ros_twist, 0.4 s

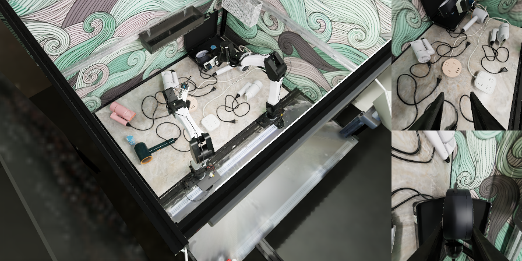R 524 -214 175, 84 24 -49, 48 11 87, 43. L 321 139 225, 33 -63 -70, -88 -48 2, 44. Camera -303 601 1401, 34 -30 -89, -64 -77 1

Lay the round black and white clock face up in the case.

right_twist: {linear: {x: 0.097, y: -0.059, z: -0.020}, angular: {x: -0.05, y: 0.09, z: -0.23}}
right_gripper: {position: 0.000}
left_twist: {linear: {x: 0.001, y: 0.001, z: 0.001}, angular: {x: 0.00, y: -0.01, z: 0.01}}
left_gripper: {position: 0.044}
